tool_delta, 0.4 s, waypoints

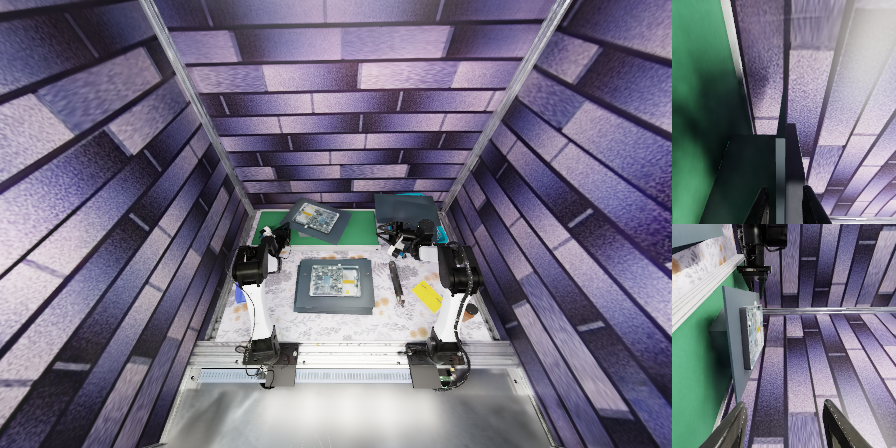R 182 724 536, -98 -1 20, 1 -100 0, 51. L -259 813 643, 26 2 96, -1 -100 2, 23. Camera 920, -1 78 63, 100 2 0

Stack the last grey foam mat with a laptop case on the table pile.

R500500499500500500501 L502504499499501500477
